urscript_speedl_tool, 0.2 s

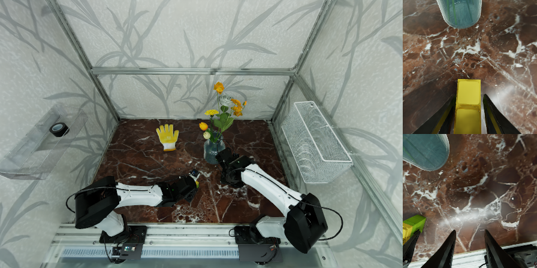R 144 772 336, 6 97 23, 97 0 -25, 49. L -48 844 331, 37 78 51, 81 0 -59, 47. Camera 886, 0 77 64, 100 0 0

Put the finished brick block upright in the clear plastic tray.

speedl(in_tool([0.000, 0.000, 0.000, 0.00, 0.00, 0.00]), a=5) # right
rq_move(122) # right
speedl(in_tool([-0.001, -0.003, 0.001, 0.00, 0.00, 0.00]), a=5) # left
rq_move(134) # left
